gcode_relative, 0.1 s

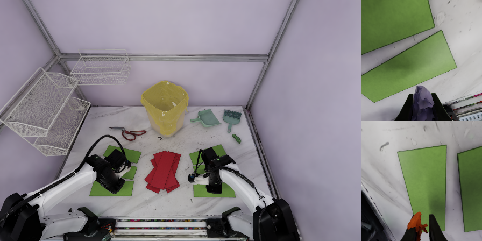R 159 -238 67, -1 0 -100, 99 -14 -1, 14. L 155 216 65, -2 1 -100, -50 -86 0, 19. Camera -109 -81 905, 63 -1 -78, 0 -100 1

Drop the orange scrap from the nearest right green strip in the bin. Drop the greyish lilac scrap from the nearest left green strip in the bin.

T1 G91 G1 X0.0 Y0.0 Z0.0 A0.0 B0.0 C0.0 S0.0
T2 G91 G1 X0.1 Y0.3 Z-0.1 A0.0 B0.0 C0.0 S0.0
